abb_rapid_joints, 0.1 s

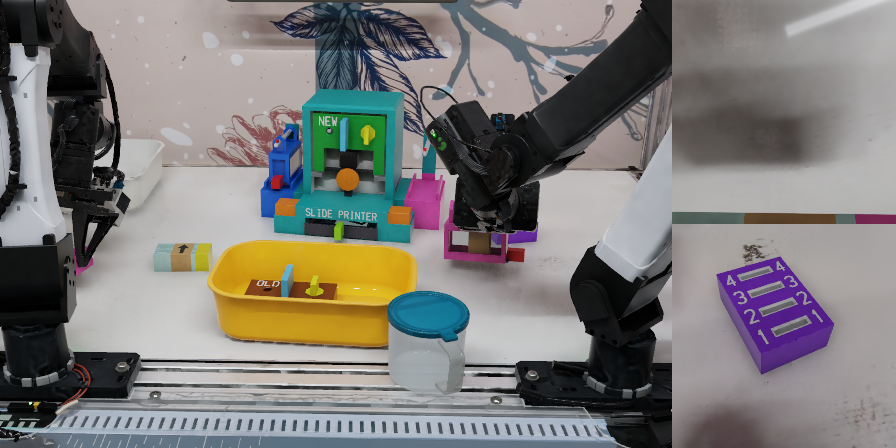R joints 42 69 23 -2 49 36, 279 -226 88, 83 -27 -49, -28 -96 5, 5. L joints 6 101 65 -74 -9 28, 216 357 53, -36 12 -93, -38 -92 3, 76. Camera -704 -27 467, 93 2 -37, 3 -100 0
T_ROB_R: MoveAbsJ [41.6,68.8,23.0,-1.6,48.9,35.7], vmax, fine, tool0;
T_ROB_R: g_MoveTo 5.3;
T_ROB_L: MoveAbsJ [6.0,101.3,65.0,-74.0,-9.2,28.2], vmax, fine, tool0;
T_ROB_L: g_MoveTo 75.8;

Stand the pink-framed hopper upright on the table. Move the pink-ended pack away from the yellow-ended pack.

T_ROB_R: MoveAbsJ [41.9,70.7,20.9,7.0,52.5,36.1], vmax, fine, tool0;
T_ROB_R: g_MoveTo 0.0;
T_ROB_L: MoveAbsJ [6.1,103.5,64.0,-72.8,-12.3,27.3], vmax, fine, tool0;
T_ROB_L: g_MoveTo 65.1;
